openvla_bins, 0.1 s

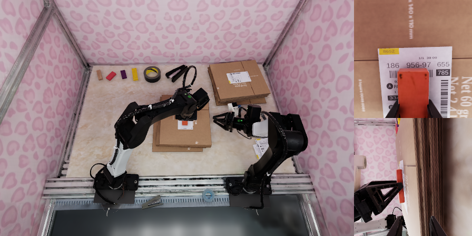R 200 7 992, -91 -17 38, 25 52 82, 31. L 41 -8 992, -3 18 98, 100 4 3, 29. Camera 941, 1 -48 -88

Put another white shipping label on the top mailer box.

128 128 128 128 128 128 80 128 128 128 128 128 128 33
